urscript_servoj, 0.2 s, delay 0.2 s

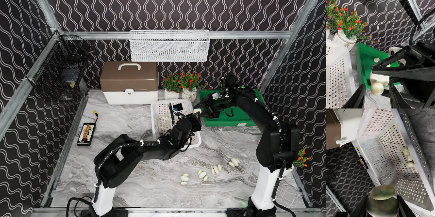R joints 11 113 101 -54 -45 49, 425 -107 190, 15 75 -65, -41 -55 -73, 42. L joints -51 113 66 39 -21 -45, 403 -92 189, 87 -48 -14, -28 -69 66, 37. Camera -124 56 884, 63 0 -78, 0 -100 0
servoj([0.1846, 1.9732, 1.7565, -0.9360, -0.7768, 0.8567]) # right
rq_move(148) # right
servoj([-0.8917, 1.9705, 1.1454, 0.6839, -0.3712, -0.7874]) # left
rq_move(161) # left

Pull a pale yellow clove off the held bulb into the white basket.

rq_move(166) # right
servoj([-0.8849, 1.9716, 1.1469, 0.6841, -0.3527, -0.7856]) # left
rq_move(178) # left
